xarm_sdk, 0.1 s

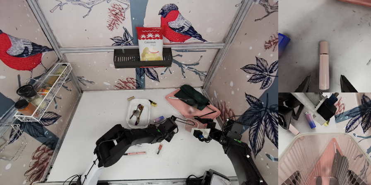R 276 -298 161, 74 51 -44, 58 -16 80, 68. L 301 -156 42, 47 -42 -77, -68 -74 -1, 45. Camera -79 30 817, 70 0 -72, -2 -100 -2
right.set_servo_cartesian([276.4, -298.0, 161.3, 118.8, -24.8, 111.6])
right.set_gripper_position(653)
left.set_servo_cartesian([300.7, -156.1, 41.5, -179.2, -39.4, -43.1])
left.set_gripper_position(436)

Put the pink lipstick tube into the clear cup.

right.set_servo_cartesian([276.5, -298.2, 161.0, 118.8, -24.8, 111.6])
right.set_gripper_position(483)
left.set_servo_cartesian([303.6, -156.1, 30.2, -179.7, -40.6, -42.3])
left.set_gripper_position(443)
